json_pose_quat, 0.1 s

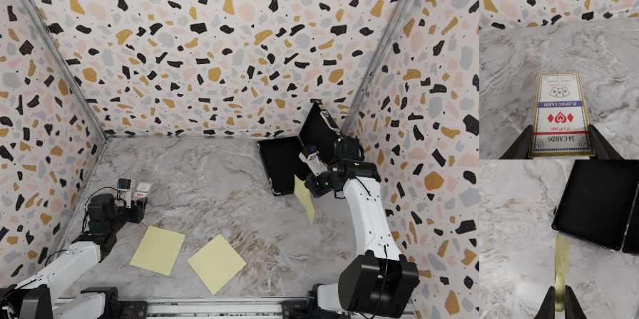R 332 -297 220, 46 28 -84, 50 -87 -1, 8. L 331 281 115, 85 -14 -50, -16 -99 1, 52. Camera -125 -54 887, 64 -2 -77, -1 -100 2
{"right": {"position": [0.332, -0.297, 0.220], "rotation": [0.077, -0.928, -0.247, -0.268], "gripper": 0.008}, "left": {"position": [0.331, 0.281, 0.115], "rotation": [0.043, 0.863, -0.068, 0.498], "gripper": 0.052}}

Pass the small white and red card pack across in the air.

{"right": {"position": [0.364, -0.322, 0.233], "rotation": [0.069, -0.929, -0.232, -0.281], "gripper": 0.001}, "left": {"position": [0.340, 0.248, 0.133], "rotation": [0.088, 0.843, -0.142, 0.512], "gripper": 0.011}}
